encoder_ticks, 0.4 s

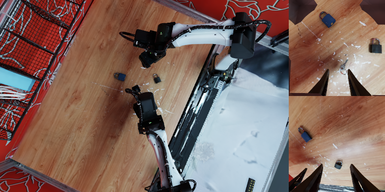R joints 16 99 73 -54 -9 42, 326 -182 86, 11 21 -97, -43 -87 -23, 64. L joints -48 101 61 -23 -5 -9, 279 7 54, 38 -29 -88, -61 -79 -1, 45. Camera 251 39 872, 3 -7 -100, -90 -43 0
2230,3175,2881,1432,1940,2528,64,1500,3192,2743,1787,1989,1940,45

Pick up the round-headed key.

2250,3216,2931,1336,1900,2596,64,1500,3193,2743,1784,1988,1940,44
